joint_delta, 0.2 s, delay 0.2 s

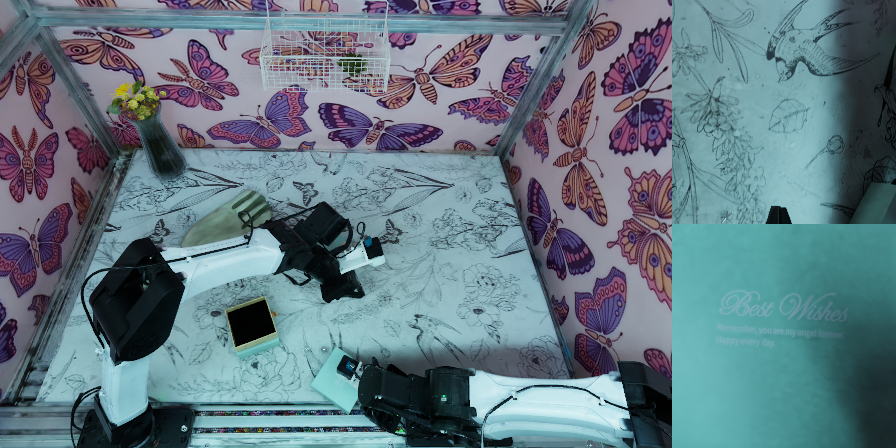R joints 80 45 13 -33 9 16, 57 -137 22, 23 39 -89, 87 -49 1, 41. L joints -49 116 84 -30 34 16, 239 -120 100, -18 -66 -73, -93 -13 35, 0. Camera -93 -48 851, 56 -3 -83, -1 -100 3

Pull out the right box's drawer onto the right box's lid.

R502500500508493496501
